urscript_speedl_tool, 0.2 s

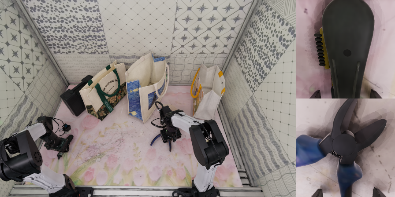R 117 868 394, 0 100 -1, 95 0 30, 57. L -498 872 342, 0 100 0, 97 0 -24, 57. Camera 885, -1 77 63, 100 1 0

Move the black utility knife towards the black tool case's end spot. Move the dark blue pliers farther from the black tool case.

speedl(in_tool([-0.007, 0.004, 0.000, -0.04, -0.01, 0.04]), a=5) # right
rq_move(217) # right
speedl(in_tool([-0.004, 0.004, 0.000, 0.01, 0.03, 0.00]), a=5) # left
rq_move(218) # left
